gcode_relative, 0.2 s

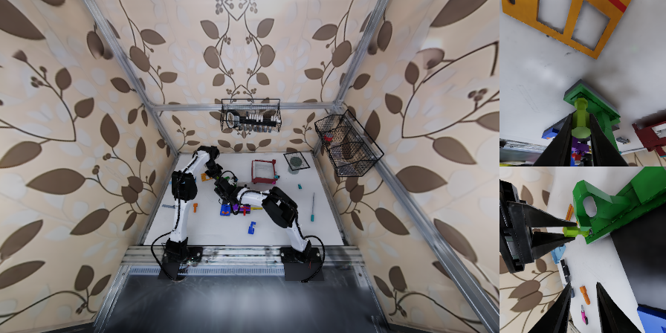R 336 148 97, 54 55 -64, -34 -55 -76, 34. L 438 173 72, -10 -13 -99, 70 -72 3, 21. Camera -140 -64 896, 64 2 -77, 1 -100 -2

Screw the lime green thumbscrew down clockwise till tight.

T1 G91 G1 X0.0 Y0.0 Z0.0 A0.0 B0.0 C0.0 S34.2
T2 G91 G1 X-1.1 Y-1.2 Z0.3 A1.6 B-0.6 C8.0 S0.0
